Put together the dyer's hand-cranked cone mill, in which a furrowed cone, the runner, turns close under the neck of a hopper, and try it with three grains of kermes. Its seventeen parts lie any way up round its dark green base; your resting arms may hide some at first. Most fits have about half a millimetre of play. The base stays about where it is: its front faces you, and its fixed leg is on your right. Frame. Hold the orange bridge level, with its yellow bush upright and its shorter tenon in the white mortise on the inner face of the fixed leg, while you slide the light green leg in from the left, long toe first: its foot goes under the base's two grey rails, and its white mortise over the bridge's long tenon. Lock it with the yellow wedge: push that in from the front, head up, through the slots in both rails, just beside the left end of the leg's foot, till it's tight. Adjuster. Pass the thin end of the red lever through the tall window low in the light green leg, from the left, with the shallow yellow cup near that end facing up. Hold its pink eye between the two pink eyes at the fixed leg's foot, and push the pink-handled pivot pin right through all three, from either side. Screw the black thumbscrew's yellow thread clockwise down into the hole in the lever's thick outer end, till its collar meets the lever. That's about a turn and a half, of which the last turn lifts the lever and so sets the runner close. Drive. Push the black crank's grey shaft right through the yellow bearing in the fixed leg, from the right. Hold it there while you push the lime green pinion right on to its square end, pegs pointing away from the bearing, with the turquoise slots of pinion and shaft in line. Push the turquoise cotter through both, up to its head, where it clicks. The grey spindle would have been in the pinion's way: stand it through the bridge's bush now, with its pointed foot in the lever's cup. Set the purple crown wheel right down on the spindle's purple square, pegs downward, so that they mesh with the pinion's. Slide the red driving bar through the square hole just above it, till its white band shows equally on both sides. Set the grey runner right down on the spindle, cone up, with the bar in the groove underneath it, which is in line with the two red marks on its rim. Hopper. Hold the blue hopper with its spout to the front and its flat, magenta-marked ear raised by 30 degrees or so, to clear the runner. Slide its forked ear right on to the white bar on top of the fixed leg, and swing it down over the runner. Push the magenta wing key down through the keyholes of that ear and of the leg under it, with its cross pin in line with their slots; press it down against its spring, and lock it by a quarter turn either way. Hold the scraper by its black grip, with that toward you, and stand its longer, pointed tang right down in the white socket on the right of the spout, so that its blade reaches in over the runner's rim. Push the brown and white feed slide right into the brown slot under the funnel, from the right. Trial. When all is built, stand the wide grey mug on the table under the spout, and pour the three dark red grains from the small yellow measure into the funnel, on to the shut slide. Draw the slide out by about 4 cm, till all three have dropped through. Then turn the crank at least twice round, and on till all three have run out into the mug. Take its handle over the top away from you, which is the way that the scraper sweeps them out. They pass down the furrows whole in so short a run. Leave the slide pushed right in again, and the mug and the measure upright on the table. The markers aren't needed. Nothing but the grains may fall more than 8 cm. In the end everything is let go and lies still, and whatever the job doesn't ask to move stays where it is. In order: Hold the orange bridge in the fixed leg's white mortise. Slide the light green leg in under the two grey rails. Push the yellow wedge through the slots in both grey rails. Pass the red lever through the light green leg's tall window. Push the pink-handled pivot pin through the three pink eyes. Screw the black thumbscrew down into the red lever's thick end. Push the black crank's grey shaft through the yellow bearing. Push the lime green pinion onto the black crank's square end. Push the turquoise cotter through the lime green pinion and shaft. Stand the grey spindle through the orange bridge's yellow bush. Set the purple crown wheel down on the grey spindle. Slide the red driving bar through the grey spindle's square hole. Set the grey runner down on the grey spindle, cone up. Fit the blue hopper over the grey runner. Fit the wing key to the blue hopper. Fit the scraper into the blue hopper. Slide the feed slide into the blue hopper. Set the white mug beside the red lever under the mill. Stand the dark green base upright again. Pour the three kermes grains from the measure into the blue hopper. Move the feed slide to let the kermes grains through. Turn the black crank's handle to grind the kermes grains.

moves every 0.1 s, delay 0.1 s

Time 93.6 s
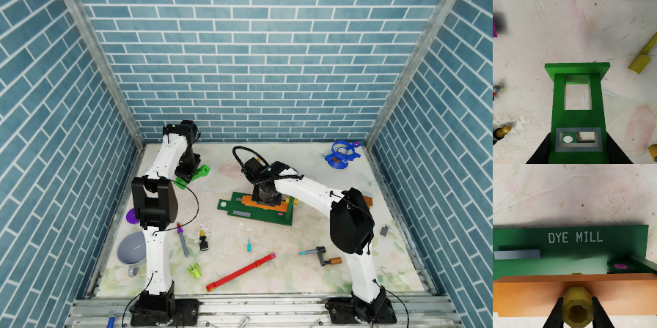C550 R521704372507596527598498481026 L446695394496600506528495596046

L557468476496504462490
L547485483495500464490
L542497487494497466490
L537501490494495468490
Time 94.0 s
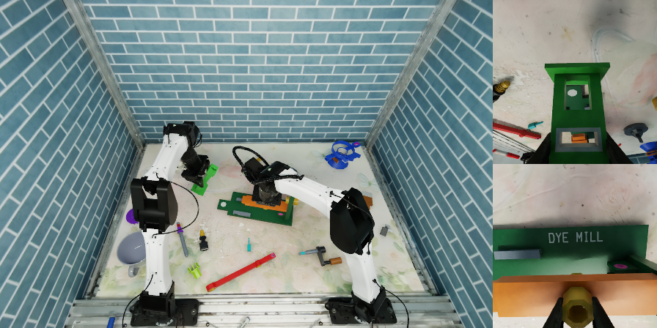C550 R521704372507596527598498481026 L463691386530595495530496595046

L533499495496493469490
L530498498496492470490
L529497497495492471490
L529495498497492474490
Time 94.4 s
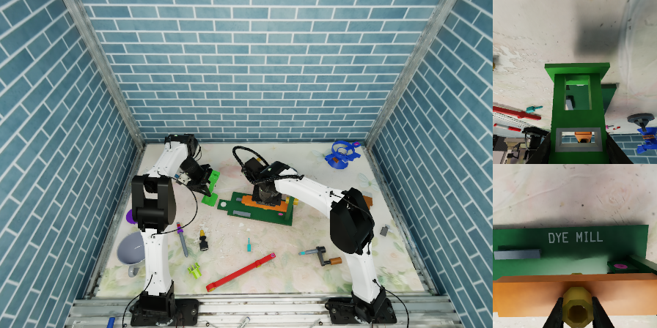C550 R521704372507596527598498481026 L469699381549586486525501597046

L528495498497493476490
L527493499498495480490
L525488502500496483490
L522486503501497485490
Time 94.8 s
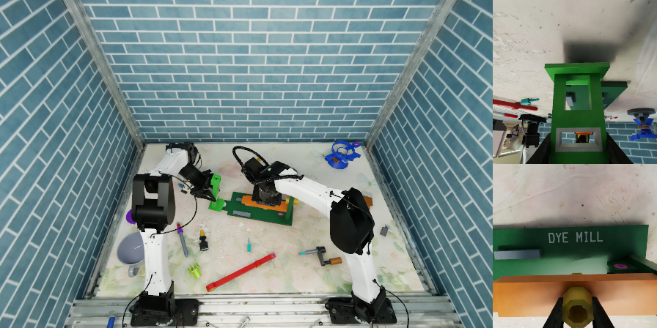C550 R521704372507596527598498481026 L473703379561578485521503598046

L518486502501497487490
L515485502500497489490
L515483502500497490490
L514482501500498490490
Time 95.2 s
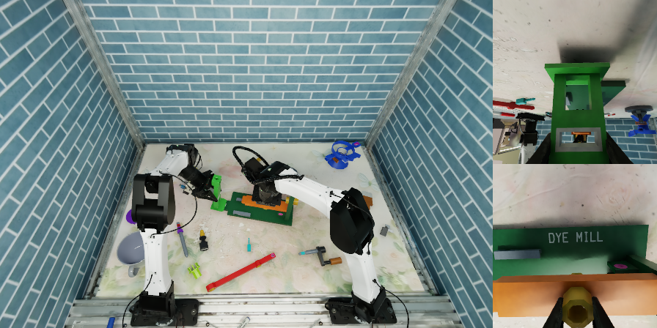C550 R521704372507596527598498481026 L474704380563576486520501598046

L514482501500498490490
L514482501500498490490
L513483501500498491490
L511485501500499492490
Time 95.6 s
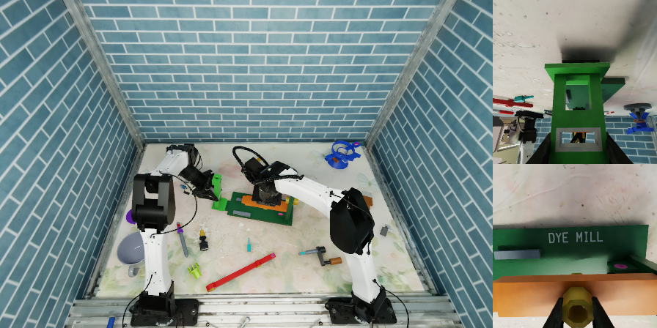C550 R521704372507596527598498481026 L475704380565575486519501598046

L508487501501499494490
L505489501501499496490
L502491501
L501493501
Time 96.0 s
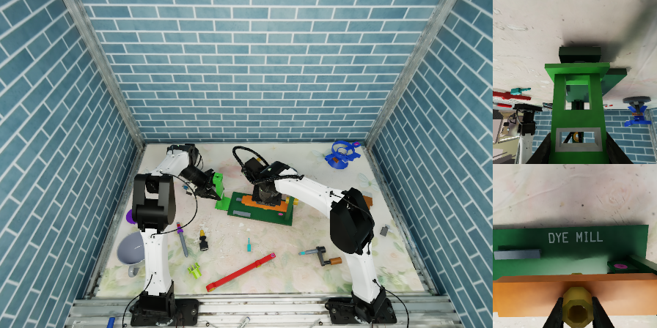C550 R521704372507596527598498481026 L477702380569571486518502598046

L500494501
L499495501
L499496501
hold
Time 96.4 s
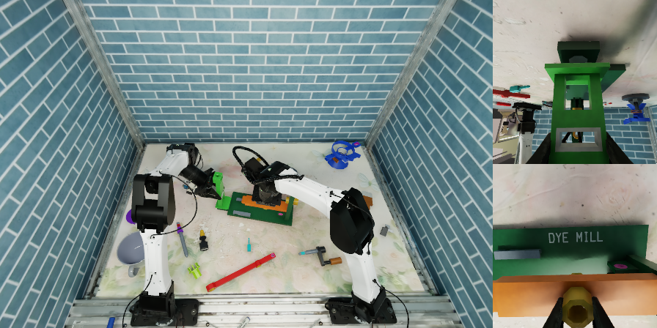C550 R521704372507596527598498481026 L478700380570570487518500598046

hold
hold
hold
L501503499500500500507
L502505499
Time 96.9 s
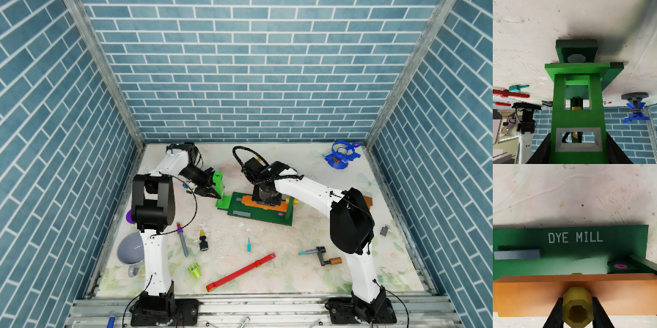C550 R521704372507596527598498481026 L478700380570570487518500598046

L504509499
L506512498
L506514498501500501500
L507514498
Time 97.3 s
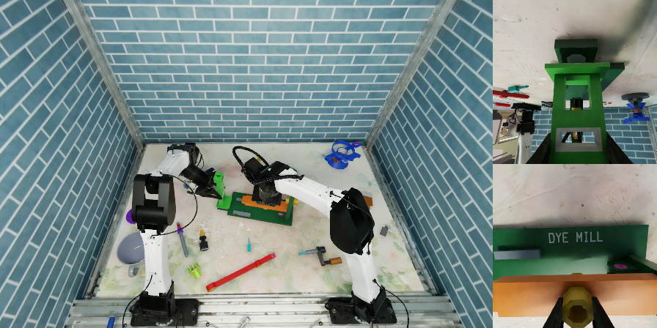C550 R521704372507596527598498481026 L479701380570570487518500598046

L507512499
L507511500
L505510500
L505509500
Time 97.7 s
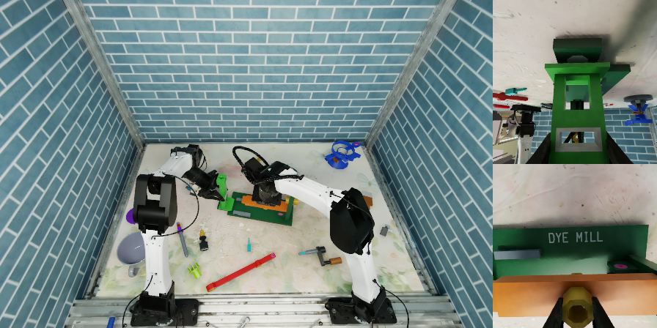C550 R521704372507596527598498481026 L481703379570571487518500598046

L504508499
L503507499
L502507499
L500506499
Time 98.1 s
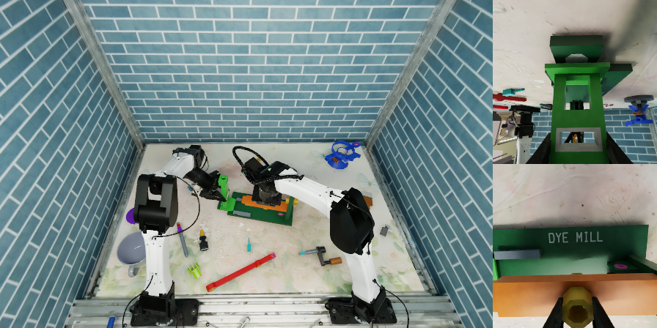C550 R521704372507596527598498481026 L482703379570571488518499598046

L500507499
L500506499
L500507499
L500506499
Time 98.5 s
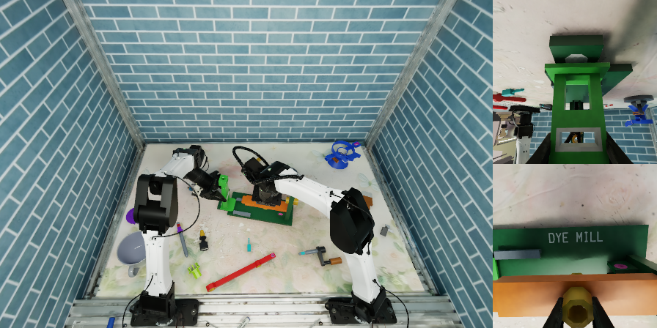C550 R521704372507596527598498481026 L482704379570571488518499598046

L499504500
L499502500
hold
hold
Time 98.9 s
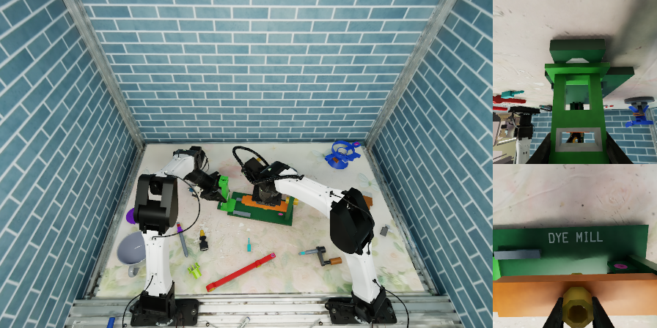C550 R521704372507596527598498481026 L483705379570571488518499598046

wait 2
L501501499
L502500499
L504500498
L506500498
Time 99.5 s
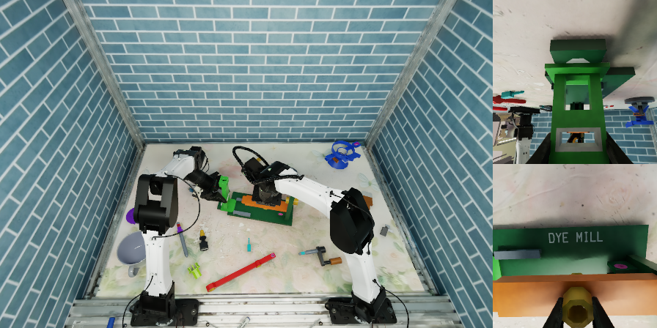C550 R521704372507596527598498481026 L483705379570571488518499598046

L508500498
L509500499
L508500499
L508500499
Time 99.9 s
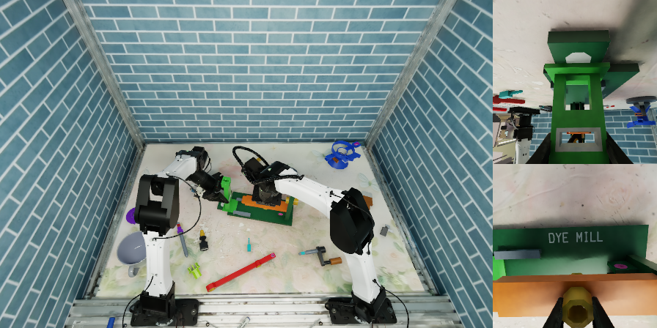C550 R521704372507596527598498481026 L485705378569571488518499598046

L509500498
L508500498
L508500498
L509500498
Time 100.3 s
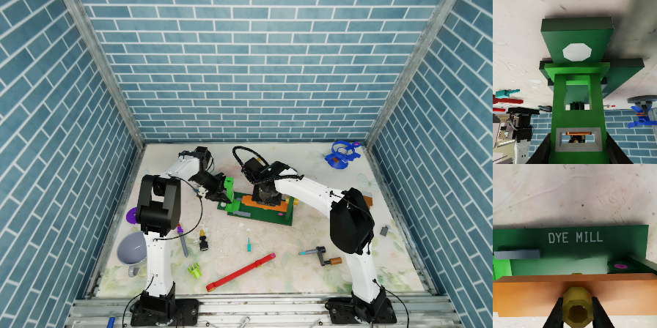C550 R521704372507596527598498481026 L487705378569571488518498598046

L508500498
L509500498
L508500498
L507500498
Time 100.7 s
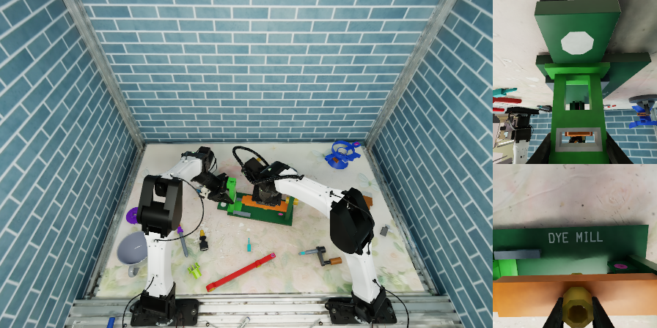C550 R521704372507596527598498481026 L490705377569571488518498598046

L508500498
L509500498
L509500498
L509500498
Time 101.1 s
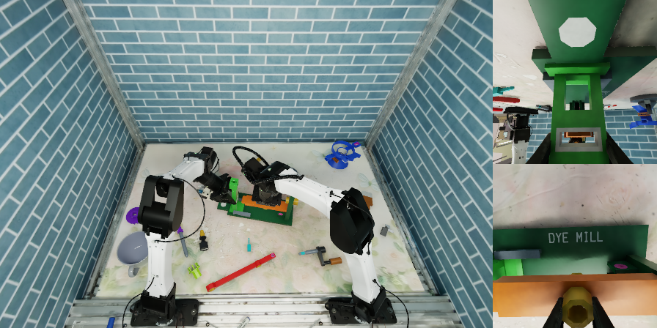C550 R521704372507596527598498481026 L492705377569571488518498598046

L509500498
L508500498
L506500498
L503500499
